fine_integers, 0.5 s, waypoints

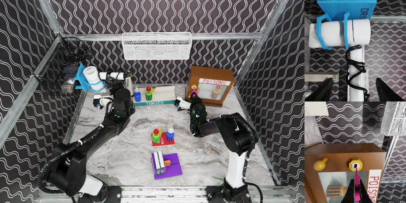R 506 -192 166, 99 -11 2, -2 -1 100, 7. L 426 251 334, 86 50 0, -1 1 100, 74. Camera -122 51 888, 62 1 -78, 0 -100 -1
50555,-19239,16554,12484,11113,11457,656,42625,25133,33369,9015,15858,15826,7415

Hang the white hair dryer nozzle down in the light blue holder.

50676,-19344,16305,12522,11198,11387,0,40767,24333,33080,9100,15973,15895,7430
